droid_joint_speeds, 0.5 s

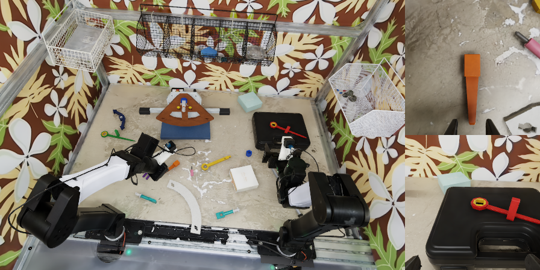R joints 0 88 9 68 -2 -2, 354 -288 100, 98 6 -20, 6 -100 2, 95. L joints -24 70 32 -22 9 16, 242 167 48, 36 -34 -87, -68 -73 0, 28. Camera -158 2 876, 57 2 -82, 8 -100 3

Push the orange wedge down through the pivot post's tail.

[0.00, 0.00, 0.00, 0.00, 0.00, 0.00, 0.00, -0.03, 0.16, -0.02, 0.18, -0.01, -0.02, 0.71]
